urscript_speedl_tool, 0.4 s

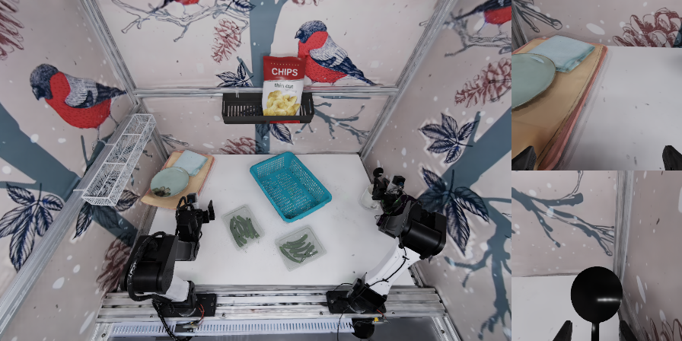R 562 752 564, 4 0 100, 100 3 -4, 32. L -251 802 474, -5 28 96, 100 0 5, 97. Camera 898, 0 77 64, 100 0 0

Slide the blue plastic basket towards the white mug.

speedl(in_tool([0.014, -0.001, -0.031, 0.01, 0.03, -0.01]), a=5) # right
rq_move(171) # right
speedl(in_tool([0.000, 0.000, 0.000, 0.00, 0.00, 0.00]), a=5) # left
rq_move(0) # left
